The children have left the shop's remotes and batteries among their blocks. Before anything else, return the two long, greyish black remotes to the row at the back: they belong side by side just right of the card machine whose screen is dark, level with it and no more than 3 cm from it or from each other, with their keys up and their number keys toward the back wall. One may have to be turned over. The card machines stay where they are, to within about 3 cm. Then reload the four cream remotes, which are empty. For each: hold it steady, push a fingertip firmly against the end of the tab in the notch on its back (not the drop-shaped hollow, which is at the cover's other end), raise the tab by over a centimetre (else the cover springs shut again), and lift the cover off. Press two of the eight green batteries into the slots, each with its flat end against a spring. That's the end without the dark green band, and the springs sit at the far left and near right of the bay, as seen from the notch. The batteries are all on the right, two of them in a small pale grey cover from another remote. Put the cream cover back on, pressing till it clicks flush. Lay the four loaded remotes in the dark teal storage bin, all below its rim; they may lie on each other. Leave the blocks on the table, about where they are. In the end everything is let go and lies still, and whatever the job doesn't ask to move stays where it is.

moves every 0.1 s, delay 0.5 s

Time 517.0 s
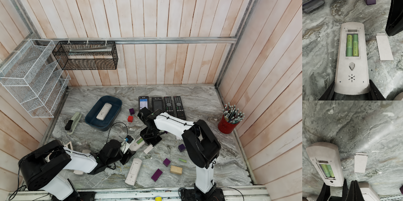C550 R494713349478597492568509427000 L472721348557563554569500428048

R503517499497499496500
R503516499497499496500
R502513499498499497500
R502510500499499497500
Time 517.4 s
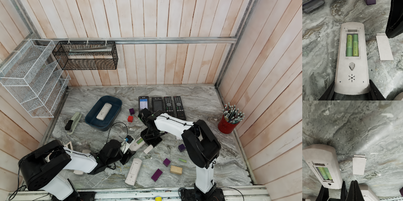C550 R494714348478597492568509427000 L472721348557563554569500428048

R502509500
R502509500
R502509500499499497500
R502508500499499497500
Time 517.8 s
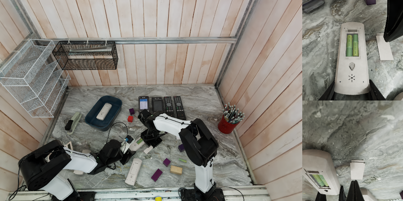C550 R495716348480597489568506427000 L472721348557563554569500428048

R502507500
R501504501
hold
hold
hold
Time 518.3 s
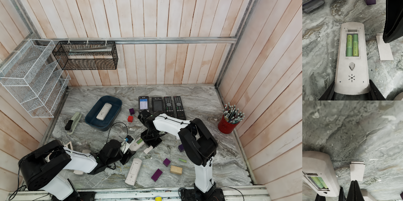C550 R495717348481597489568505427000 L472721348557563554569500428048

hold
hold
hold
hold
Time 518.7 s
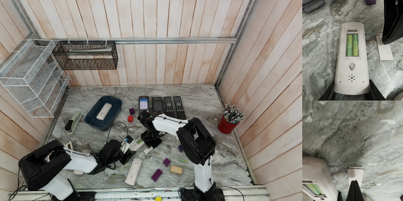C550 R496719348483598488568503427000 L472721348557563554569500428048

hold
hold
hold
R501500499500500500536
R501500499500500500536
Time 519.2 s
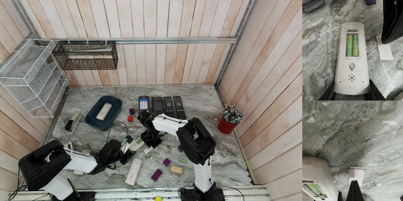C550 R495719348483598489569504427000 L472721348557563554569500428048

R501500499500500500522
hold
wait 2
R501503498499500499500
R502506498498500499500
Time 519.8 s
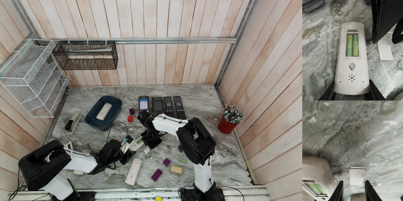C550 R495719349483598489569504427035 L472721348557563554569500428048

R503509497497500498500
R503511497497500497500
R503512496497500497500
R503511496497500497500
R502507497
R502506498
R502506498
R502506498
